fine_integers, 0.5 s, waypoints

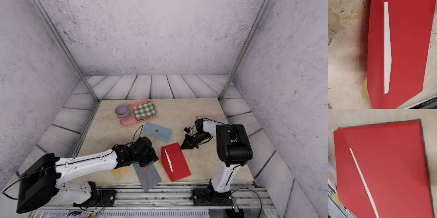R 259 -172 56, -20 70 -69, -6 -71 -70, 0. L 176 -11 98, 17 -58 -80, 22 -77 60, 0. Camera -61 -59 802, 66 0 -75, 0 -100 -1
25866,-17241,5556,-23435,-234,2645,0,17623,-1138,9780,24755,3559,1208,0

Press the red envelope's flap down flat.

25614,-17430,1147,-23503,-130,2866,0,17863,-1415,3622,24787,3644,1181,0
